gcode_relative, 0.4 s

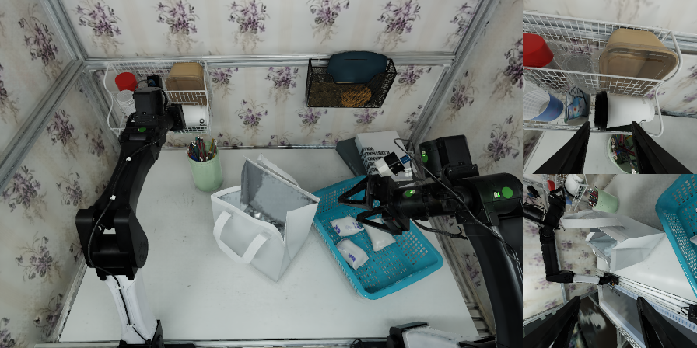R 202 -157 371, 30 72 -62, -6 -63 -77, 72. L 589 294 320, 92 -1 -40, 4 -99 11, 51. Camera -145 35 886, 65 -1 -76, -1 -100 0

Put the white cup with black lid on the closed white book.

T1 G91 G1 X-8.6 Y31.2 Z24.8 A4.1 B-5.5 C10.5 S88.4
T2 G91 G1 X0.1 Y-1.0 Z0.3 A-0.1 B0.3 C-0.1 S50.4
